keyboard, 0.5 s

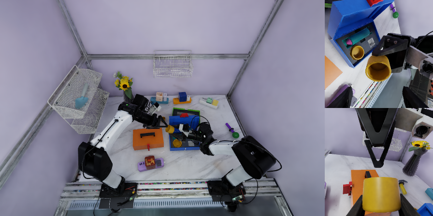R 57 682 400, -97 0 25, 24 -27 93, 45. L -3 635 399, 78 62 -2, 58 -74 -34, 70. Camera 874, 0 77 64, 100 0 0

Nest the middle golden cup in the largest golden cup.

R> a1 r1 s1 i1 x15 L> d6 f6 j1
